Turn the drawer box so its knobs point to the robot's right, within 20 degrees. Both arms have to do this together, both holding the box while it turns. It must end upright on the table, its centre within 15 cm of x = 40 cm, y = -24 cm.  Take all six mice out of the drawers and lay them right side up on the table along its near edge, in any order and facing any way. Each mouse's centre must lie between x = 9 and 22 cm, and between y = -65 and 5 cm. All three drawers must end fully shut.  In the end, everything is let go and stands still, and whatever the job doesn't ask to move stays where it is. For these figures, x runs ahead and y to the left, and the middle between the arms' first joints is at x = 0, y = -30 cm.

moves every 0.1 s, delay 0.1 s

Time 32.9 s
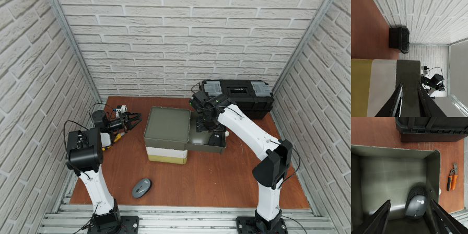C551 R544668370519592535598483491074 L459674393591500541499400503030

R505496500502501498500
R504495500
R503492500
R502493499
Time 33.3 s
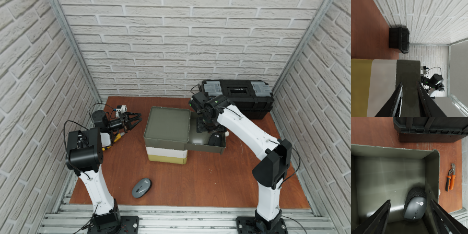C551 R545669370522591535598481490074 L459674393591500541499400503030

R501494499
R501496499
hold
hold
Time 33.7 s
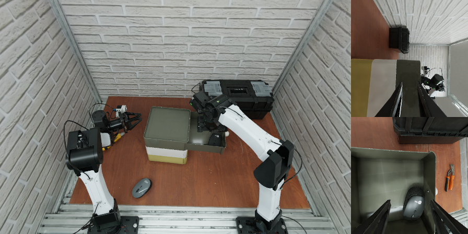C551 R546667370521591536598481490074 L459674393591500541499400503030

hold
R497504505501500501500
R494507511503500502500
R496515516504499502500
R499523518503498502500
R504529517
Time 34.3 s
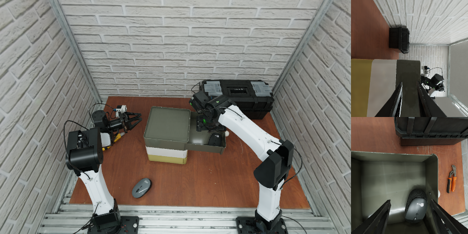C551 R545670372520590538598483489074 L459674393591500541499400503030

R507527517
R505521513501499502500
R503517508501499501500
R501511502500499501500
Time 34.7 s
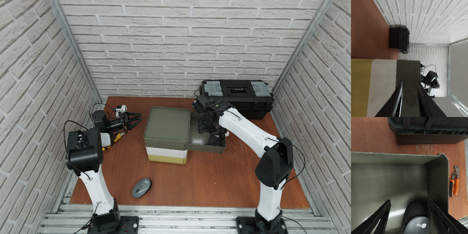C551 R549677376522590538598482488074 L459674393591500541499400503030

R502509497498499500500
R500505495
R498503494499500501500
R493504489500500505500
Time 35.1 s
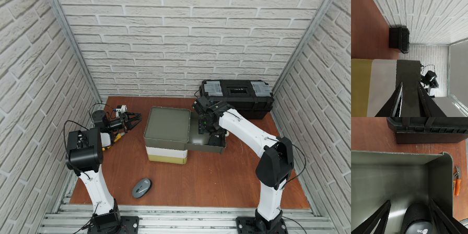C551 R549678375522590538598481488074 L459674393591500541499400503030

R489506485500501508500
R477507490501500514500
R464507497501499520500
R471508498499499513500
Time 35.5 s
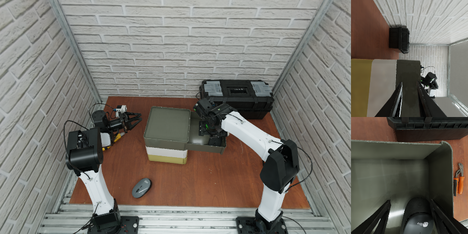C551 R547678373515591540598489486074 L459674393591500541499400503030

R482510495497499504500
R489511492496498500500
R491511492495497500500
R494505487494499500500
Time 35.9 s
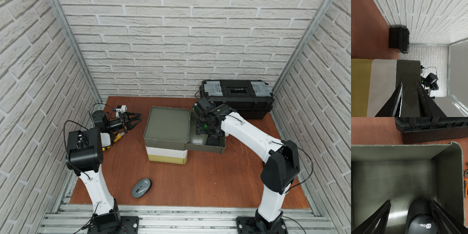C551 R544678373512590541599493486074 L459674393591500541499400503030

R496499480492500499500
R502480457485507498500
R507463436479514498500
R501472452485510500500
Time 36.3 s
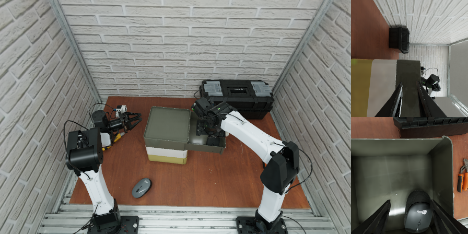C551 R544669366514593535598492482074 L459674393591500541499400503030

R497494474490505501500
R498514488492502499500
R496515494494500500500
R496515495494500500500
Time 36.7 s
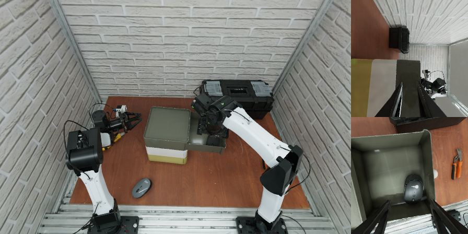C551 R544664361514594531597493478074 L459674393591500541499400503030

R496515495494499500500
R496514496495500500500
R496514496495499500500
R496512497496500500500
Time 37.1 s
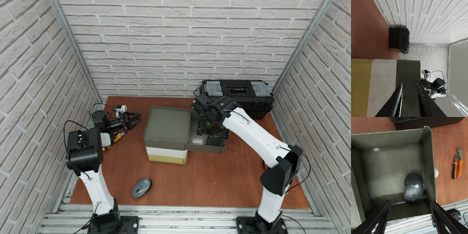C551 R544665360514595529597492478074 L459674393591500541499400503030

R496509499497500500500
R497506501
R498504501
hold
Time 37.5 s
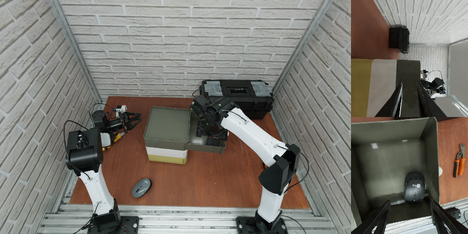C551 R543668359514595526597492478074 L459674393591500541499400503030

hold
hold
R503501507508506496500
R507503513515512491500
R510511515515509491500
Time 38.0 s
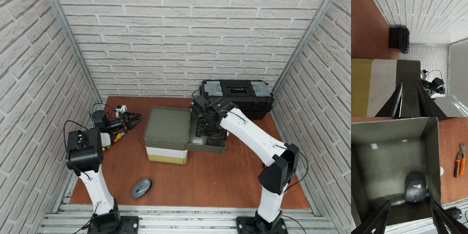C551 R543669360517594529596490474074 L459674393591500541499400503030

R512516517512504493500
R512519516508501497500
R509515515506499500500
R511507511504499500500
